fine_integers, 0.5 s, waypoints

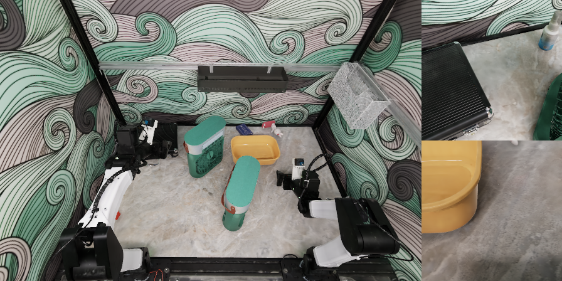R 381 -302 68, 89 3 -45, 2 -100 -1, 93. L 413 271 248, 81 -29 -51, -33 -95 3, 93. Camera -120 62 884, 65 0 -76, 0 -100 1
38123,-30184,6754,-26579,-194,-16300,9320,41271,27065,24843,25468,-4058,14423,9320

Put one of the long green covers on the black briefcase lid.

38124,-30184,6755,-26579,-194,-16300,9320,44391,17689,30416,23932,-8420,12078,9320
